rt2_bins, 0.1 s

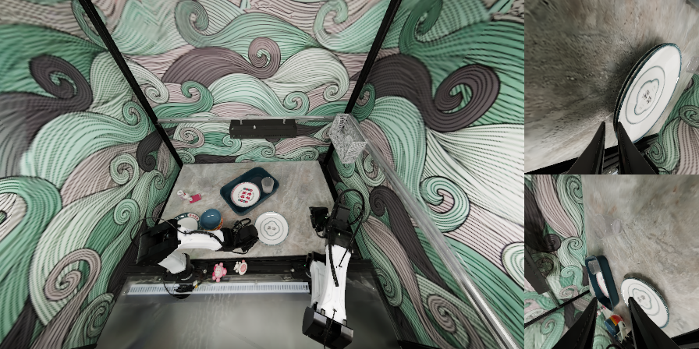R 212 -307 202, 75 19 -63, -62 -15 -77, 41. L 146 -29 37, 33 -45 -83, 49 -67 56, 18. Camera -135 -70 894, 65 0 -76, -1 -100 -1

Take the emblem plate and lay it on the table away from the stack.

0 128 128 128 128 128 128 142 128 128 128 128 128 128 206
